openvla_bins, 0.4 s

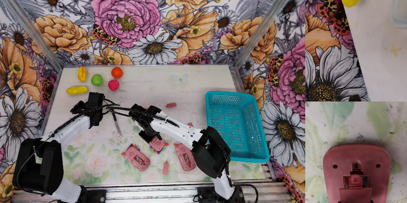R -8 174 815, 0 49 87, 66 -66 36, 23. L -382 42 807, -77 -11 62, 42 64 64, 0. Camera 843, 1 -48 -88

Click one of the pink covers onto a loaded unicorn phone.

128 129 129 128 128 128 0 128 128 128 128 128 128 0
